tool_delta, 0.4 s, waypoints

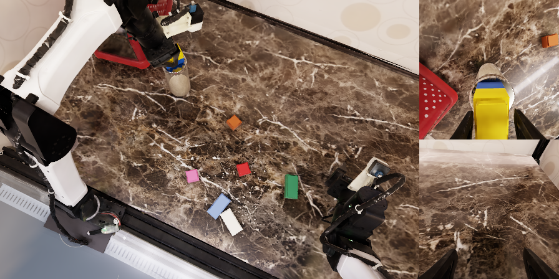R 385 714 92, 51 49 70, 84 -11 -53, 77. L -103 582 362, 23 97 9, 44 -2 -90, 46. Camera 771, -1 97 25, 100 1 0

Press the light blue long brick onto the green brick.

R454436425536453474499 L453519468505509506500
